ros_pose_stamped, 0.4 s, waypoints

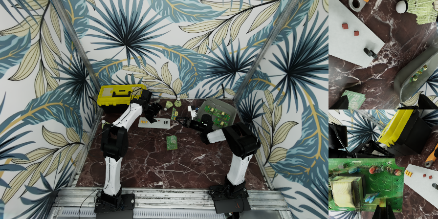R 407 -69 164, 49 87 -2, 48 -29 -83, 7. L 465 44 140, 22 -57 -79, 54 -61 59, 83. Camera -93 67 887, 63 -6 -78, -9 -100 1
right_pose: {position: {x: 0.4075, y: -0.0695, z: 0.1644}, orientation: {x: -0.715, y: -0.029, z: -0.366, w: 0.595}}
right_gripper: {position: 0.0071}
left_pose: {position: {x: 0.4650, y: 0.0440, z: 0.1403}, orientation: {x: 0.897, y: 0.304, z: 0.015, w: 0.322}}
left_gripper: {position: 0.0827}

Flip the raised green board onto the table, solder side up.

right_pose: {position: {x: 0.4069, y: -0.0673, z: 0.1657}, orientation: {x: -0.709, y: -0.043, z: -0.358, w: 0.606}}
right_gripper: {position: 0.0000}
left_pose: {position: {x: 0.4241, y: -0.0043, z: 0.2264}, orientation: {x: 0.748, y: 0.388, z: -0.201, w: 0.500}}
left_gripper: {position: 0.0905}
